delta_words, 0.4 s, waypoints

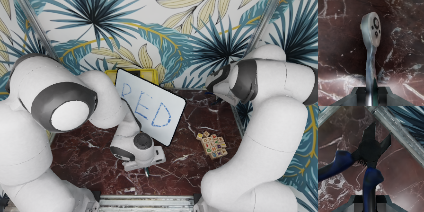R 395 791 675, 0 100 1, 72 1 -69, 13. L -55 851 282, -1 100 0, 97 1 24, 13. Camera 882, 1 79 62, 100 -2 0

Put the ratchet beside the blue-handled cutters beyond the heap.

R right 6 down 66 away 26 tipnear 1 cw 3 close 13 L right 3 down 2 away 1 tipaway 0 close 13
